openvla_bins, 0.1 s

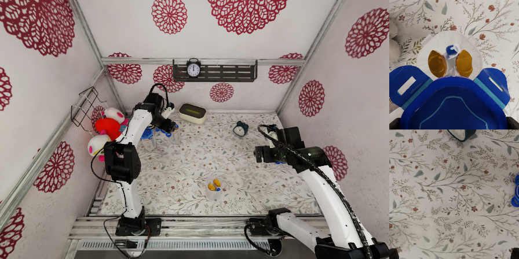R 317 102 717, -5 8 100, 100 -6 6, 92. L -156 -17 904, 23 28 93, 85 40 -33, 85. Camera 879, 0 -64 -77

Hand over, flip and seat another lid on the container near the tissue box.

128 128 128 128 128 128 255 128 128 129 128 128 128 214
